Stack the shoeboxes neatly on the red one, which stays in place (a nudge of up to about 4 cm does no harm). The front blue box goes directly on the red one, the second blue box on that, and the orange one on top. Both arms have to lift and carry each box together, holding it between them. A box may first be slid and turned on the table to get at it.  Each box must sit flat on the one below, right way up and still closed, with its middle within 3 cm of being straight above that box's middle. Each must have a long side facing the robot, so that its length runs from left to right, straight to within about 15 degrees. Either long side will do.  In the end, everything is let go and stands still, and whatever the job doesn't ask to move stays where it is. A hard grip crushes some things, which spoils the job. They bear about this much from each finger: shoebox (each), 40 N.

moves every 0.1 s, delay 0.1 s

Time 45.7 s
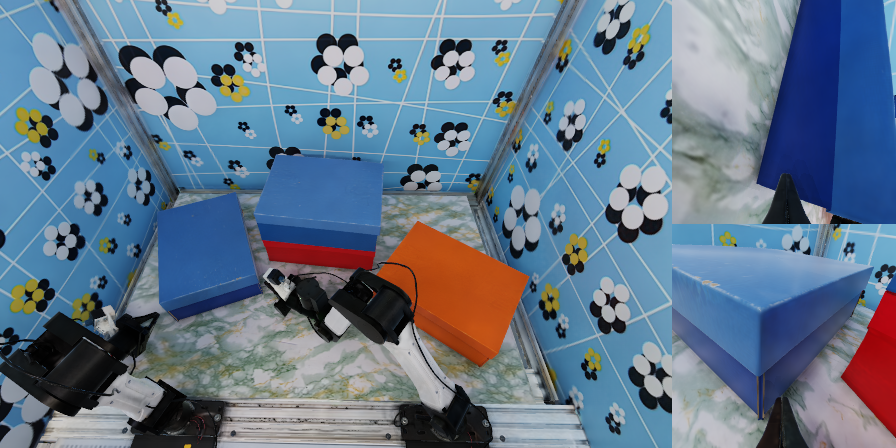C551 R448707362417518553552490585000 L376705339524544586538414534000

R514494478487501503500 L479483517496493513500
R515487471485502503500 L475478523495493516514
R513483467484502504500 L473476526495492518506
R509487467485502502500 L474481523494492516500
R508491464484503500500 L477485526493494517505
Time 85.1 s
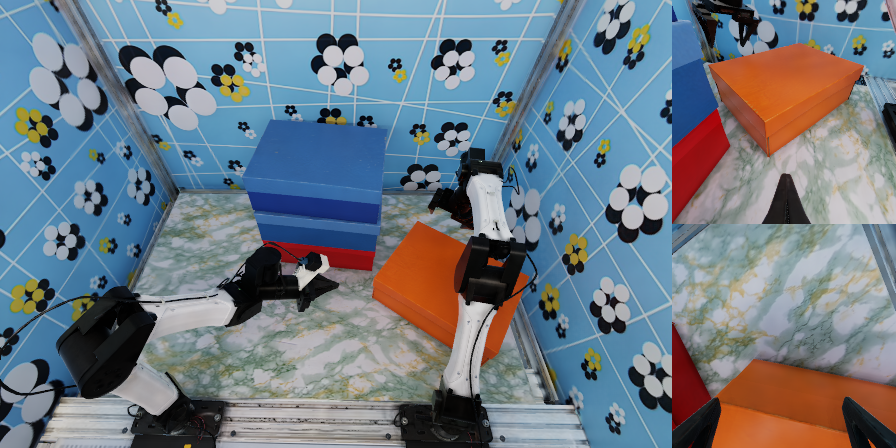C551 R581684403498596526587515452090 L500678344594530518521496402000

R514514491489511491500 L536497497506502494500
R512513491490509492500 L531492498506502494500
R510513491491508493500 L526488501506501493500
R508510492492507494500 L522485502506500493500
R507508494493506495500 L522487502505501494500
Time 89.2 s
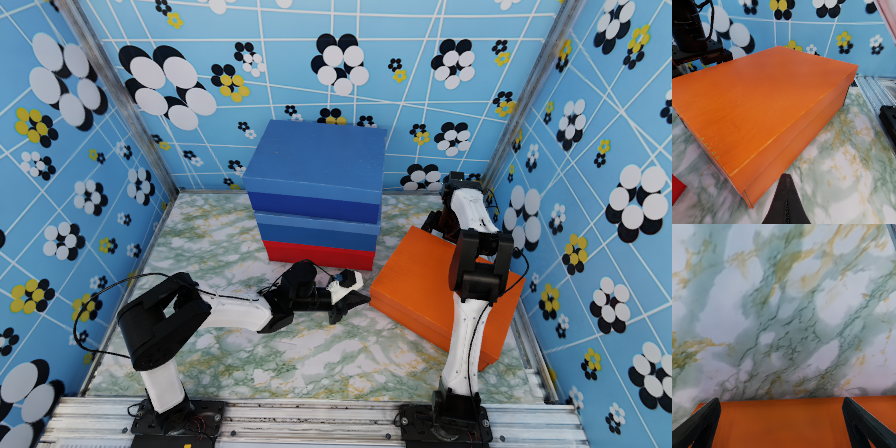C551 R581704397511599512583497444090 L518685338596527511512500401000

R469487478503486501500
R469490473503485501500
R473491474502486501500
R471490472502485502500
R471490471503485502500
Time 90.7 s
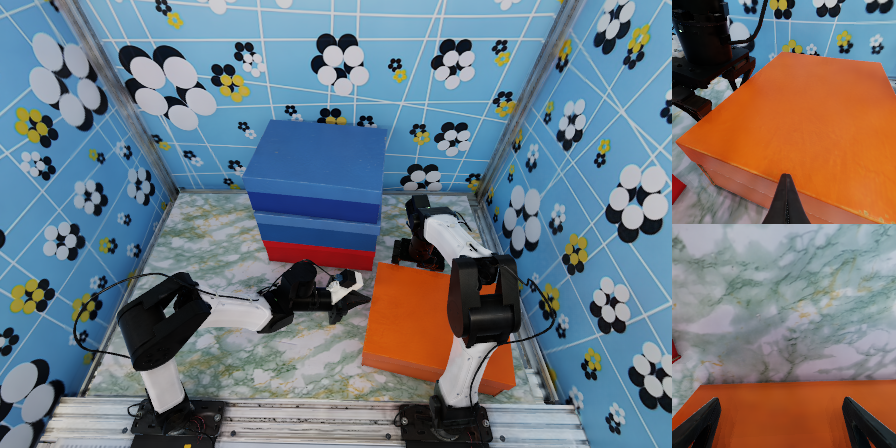C551 R555699372507599513597496478090 L518685338596527511512499401000

R497452501504498502500
R496457505506498503500
R496472500505498502500
R497481497503498502500
R498487495502498502500
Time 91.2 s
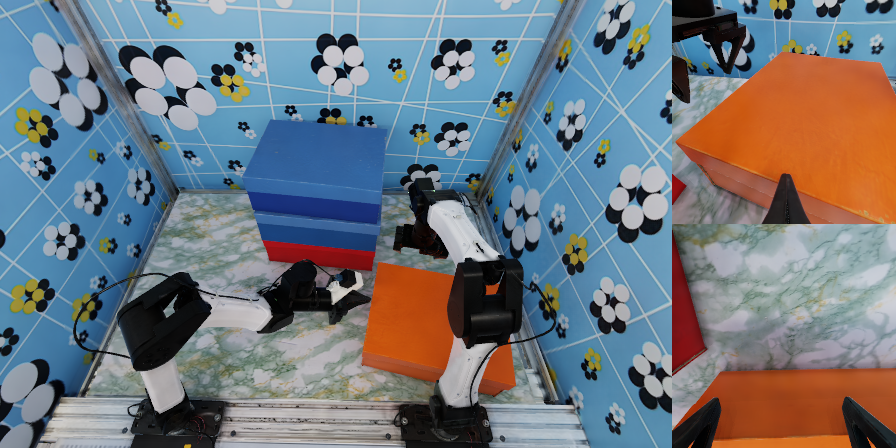C551 R555687375507599515597497478090 L518685338596527511512499401000

R497487496503498502500
R497487498503498502500
R497487499504498502500
R498488499503498502500
R498491499503498501500
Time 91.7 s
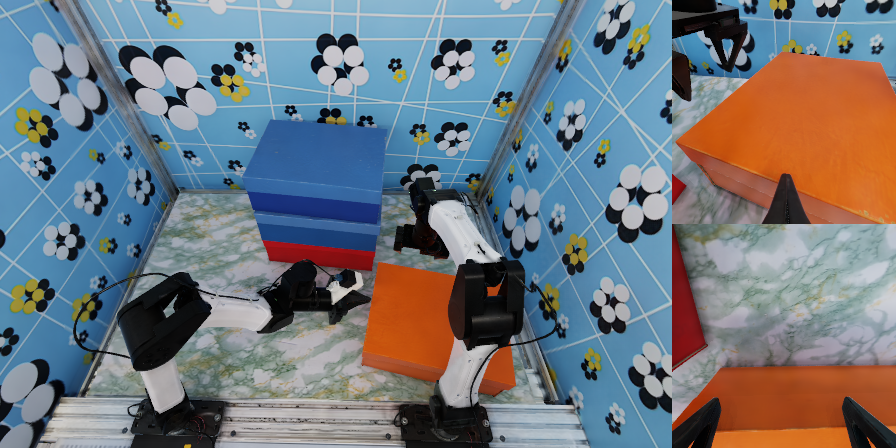C551 R555685374506599516598497478090 L518685338596527511512499401000

R499496500
hold
R500503500
R500503500
R500503500
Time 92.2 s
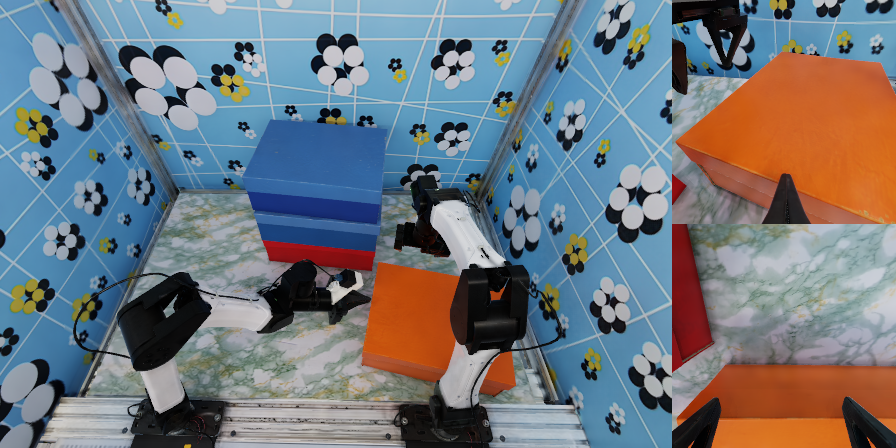C551 R554683374505598518598499480090 L518685338596527511512499401000

R500503500
R500503500
R500503500
R500503500
R500503500
R500502499
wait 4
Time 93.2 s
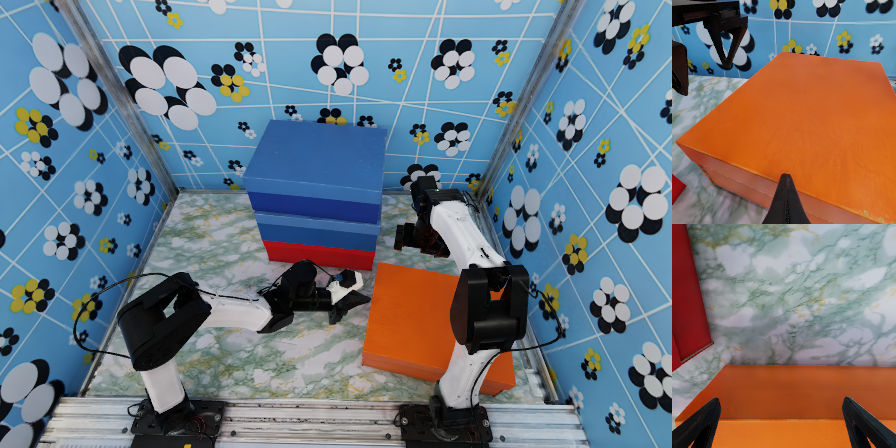C551 R554683374505598518598499480090 L518685338596527511512499401000

hold
R503499499500498500500 L498502498499502501500
R507498497501495499500 L496505497499504503500
R515496490502491498488 L494504498499505503500
R522492484504489498488 L493501499500505503500
R531485478505489498475 L493497503501504502500
R535482476506488498481 L494493504501503500500
R529485479505488498490 L496490504
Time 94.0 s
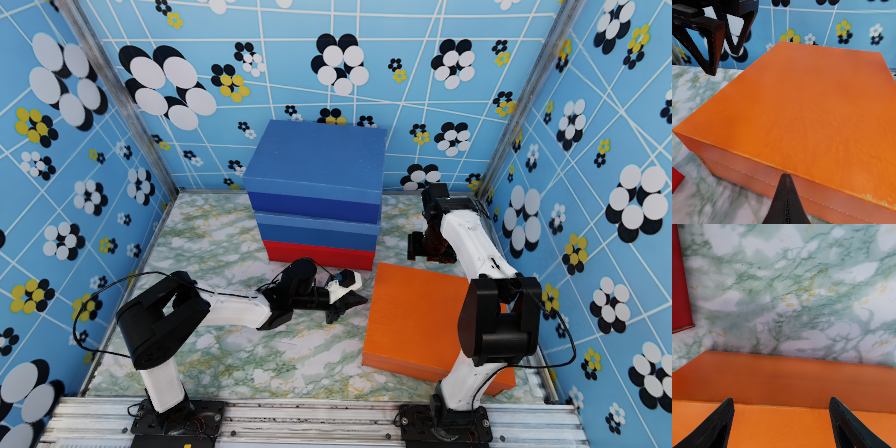C551 R561683367505598519599497489065 L517687339594532509510498400000

R528489477503488498477 L497490501502502498500
R528491476502489498477 L498490499502502498500
R531491472502489498487 L499491498502502498500
R522491479502491499500 L499491498502502498500
R522491479502491499478 L499491498502502498500
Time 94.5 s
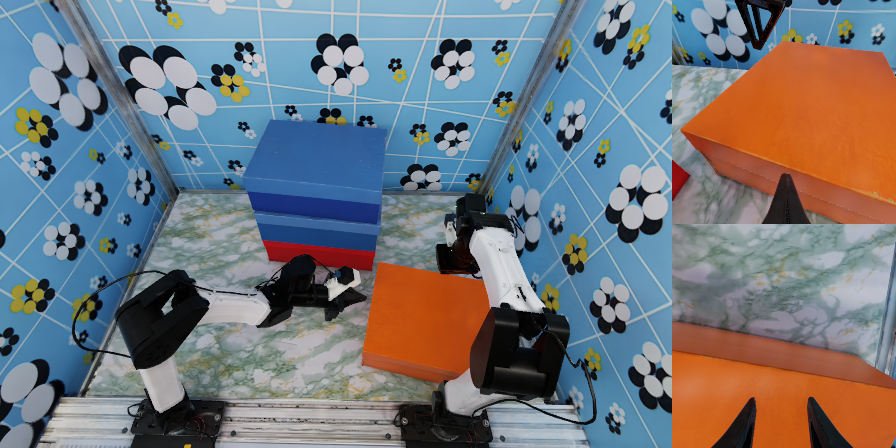C551 R573680357506597523600495499038 L516687340594532509510498400000

R524493477501492499479 L499491498502502498500
R531495471500492499489 L499493498
R534494469501492498490 L499496498
R532495469502490498490
R525498473502489498500
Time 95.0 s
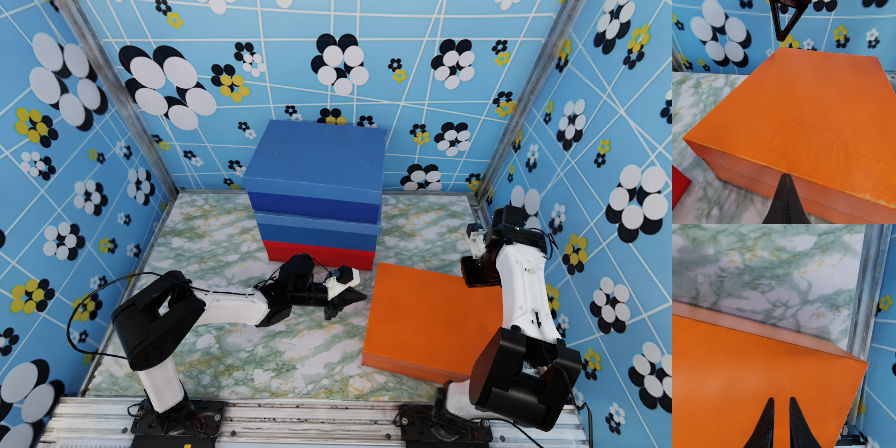C551 R585677347507597525600492504008 L516684339595530508508500400000

R524501473501488498495
R524503473502487498500
R524504474502487498500
R524505473502487497500
R522505475502487497500
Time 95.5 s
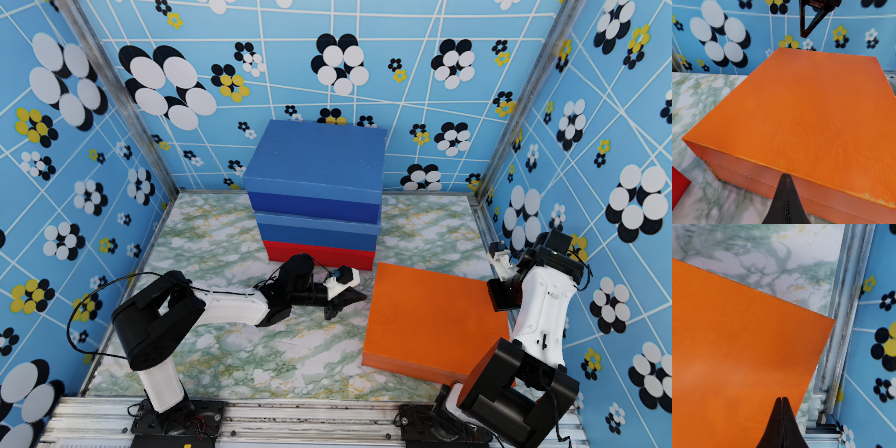C551 R597679335507596526599489512000 L516684339595530507508500400000

R521506476502488497500
R515504483502490498500
R512502487503492499500
R510501489503494499500
R509502488502496500500
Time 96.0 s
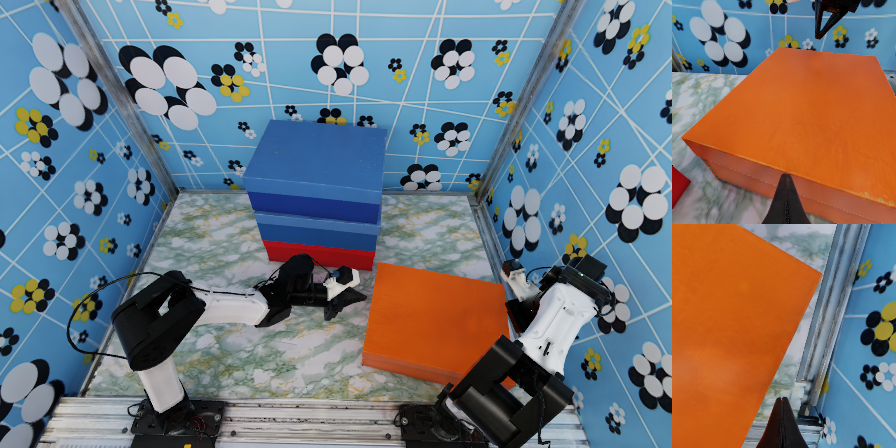C551 R605682325508596526597487520000 L516685339595530507508500400000

R507502490502497500500
R505501492502497500500
R504500494
R503500494501500501500
R503500494501501502500
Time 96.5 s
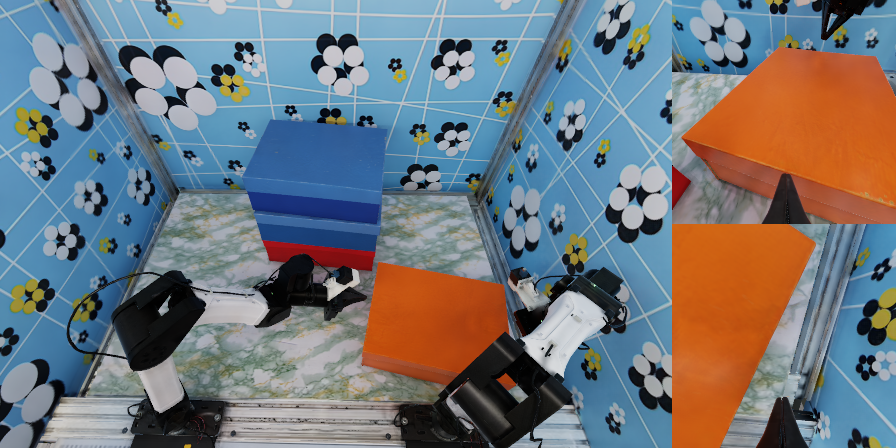C551 R608683321508596526596486522000 L516685339595530507508500400000

R503501493501503502500
R502502493500503502500
R500502495500502502500
R499501497
R499500498
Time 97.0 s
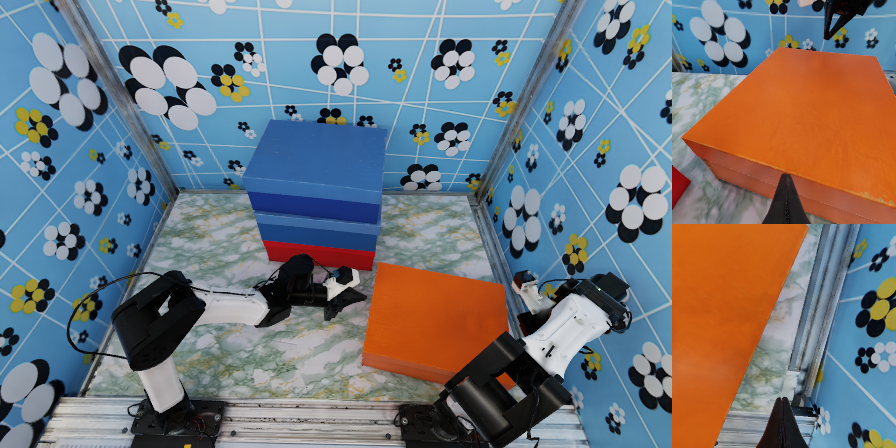C551 R609683319509596526597486520000 L516685339595530507508500400000

R499500498
R499500498
R499501498
R499500498
hold
R498500500
R498500500
hold
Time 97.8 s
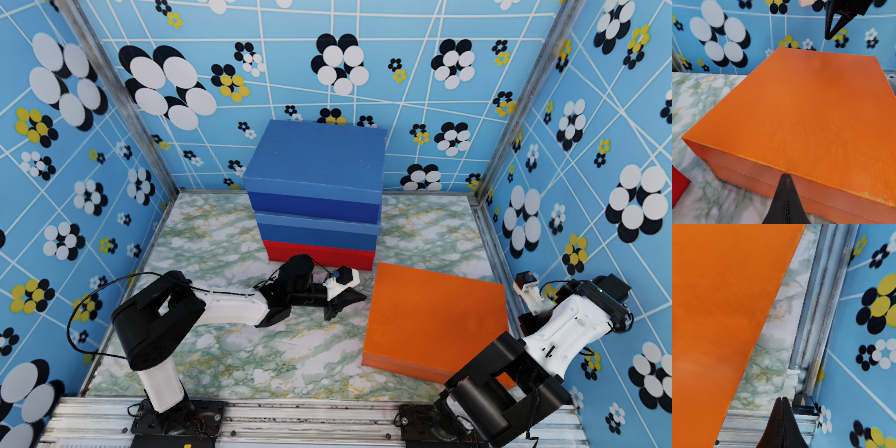C551 R610683319508596526597486519000 L516685339595530507508500400000

hold
hold
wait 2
R503502502501500499500 L501501502502500498500
R504504503502501498500 L503502504504501495500
R505510503 L503517504504501495500
